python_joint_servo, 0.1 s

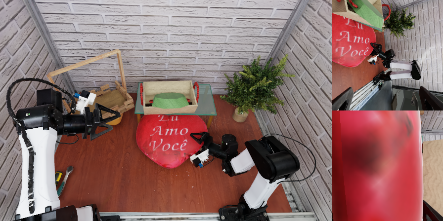R joints 11 100 18 63 -38 -104, 332 -140 73, 62 73 -26, 14 23 96, 87. L joints 11 75 94 -87 67 -7, 244 196 374, 31 -88 -37, -13 -42 90, 94. Camera -129 61 883, 63 -7 -77, -7 -100 4
right.servo_j([0.187, 1.740, 0.316, 1.105, -0.655, -1.823])
right.gripper.move(0.087)
left.servo_j([0.199, 1.313, 1.633, -1.525, 1.168, -0.120])
left.gripper.move(0.094)

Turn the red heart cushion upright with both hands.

right.servo_j([0.188, 1.745, 0.320, 1.110, -0.647, -1.817])
right.gripper.move(0.088)
